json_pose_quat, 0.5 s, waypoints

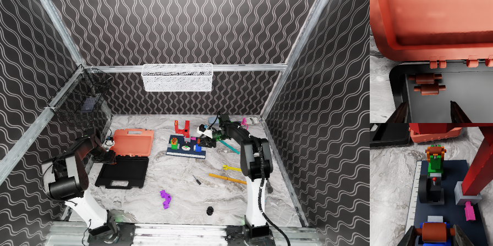R 447 -101 98, 4 83 -56, 100 -7 -4, 43. L 337 420 55, 13 -1 -99, -4 -100 0, 52. Camera -82 -44 870, 66 4 -75, 3 -100 -3
{"right": {"position": [0.447, -0.101, 0.098], "rotation": [0.334, -0.652, -0.593, -0.333], "gripper": 0.043}, "left": {"position": [0.337, 0.420, 0.055], "rotation": [0.002, 0.998, -0.021, 0.065], "gripper": 0.052}}

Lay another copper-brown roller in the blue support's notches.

{"right": {"position": [0.447, -0.103, 0.094], "rotation": [0.329, -0.660, -0.591, -0.328], "gripper": 0.000}, "left": {"position": [0.336, 0.420, 0.055]}}
